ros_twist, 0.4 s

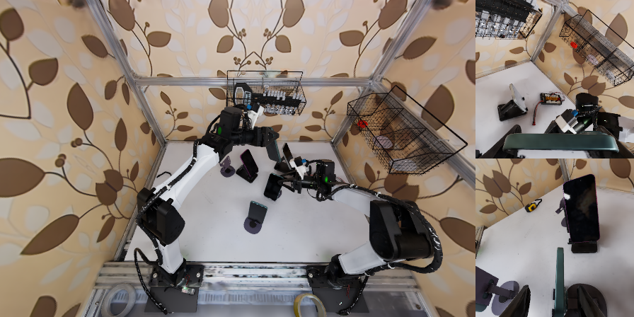R 355 -135 146, 32 89 -31, 83 -42 -35, 44. L 414 -52 366, 36 -89 -27, -71 -45 54, 71. Camera -58 64 798, 64 1 -77, 1 -100 0

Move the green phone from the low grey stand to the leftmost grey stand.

right_twist: {linear: {x: 0.000, y: 0.000, z: -0.002}, angular: {x: 0.01, y: 0.01, z: 0.01}}
right_gripper: {position: 0.045}
left_twist: {linear: {x: 0.000, y: 0.000, z: 0.000}, angular: {x: 0.00, y: 0.00, z: 0.00}}
left_gripper: {position: 0.056}
